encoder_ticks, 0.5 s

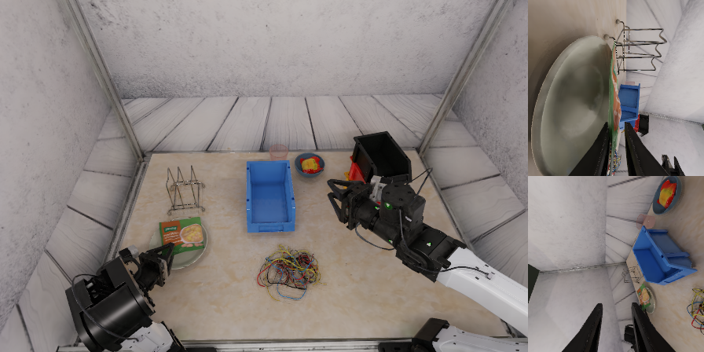R joints 38 60 50 -4 4 91, 306 -88 305, 81 53 -25, -21 -13 -97, 40. L joints 40 87 8 49 59 -64, 281 354 71, 89 -38 -26, 25 -9 96, 17. Camera -140 88 867, 66 -1 -75, -2 -100 0
2476,2735,2612,2006,2090,3083,40,2505,3040,2134,2601,2722,1323,17

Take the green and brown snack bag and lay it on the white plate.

2476,2735,2612,2006,2090,3083,40,2463,2917,2210,2271,2625,1412,31
